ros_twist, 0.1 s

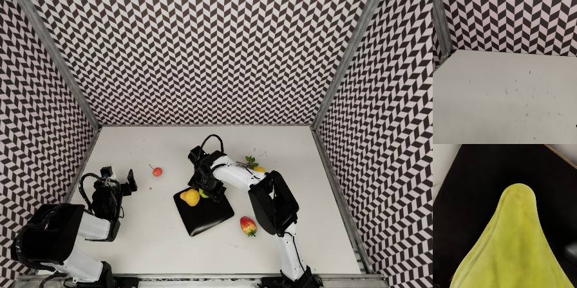R 324 -11 50, 7 16 -99, -47 -87 -17, 91. L 373 329 115, 98 16 -14, 16 -99 0, 92. Camera -112 -58 886, 64 0 -77, 0 -100 0

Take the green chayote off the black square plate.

right_twist: {linear: {x: -0.004, y: -0.001, z: -0.004}, angular: {x: -0.08, y: 0.03, z: 0.01}}
right_gripper: {position: 0.051}
left_twist: {linear: {x: 0.000, y: 0.000, z: 0.000}, angular: {x: 0.00, y: 0.00, z: 0.00}}
left_gripper: {position: 0.092}
